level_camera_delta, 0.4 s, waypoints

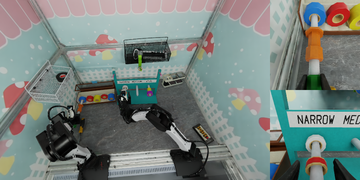R -96 703 545, -4 1 100, 100 0 4, 57. L -480 790 390, -8 61 79, 99 -1 11, 21. Camera 852, -1 77 64, 100 1 0

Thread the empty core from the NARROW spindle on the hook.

R499499500500500501465 L499499506502500500479
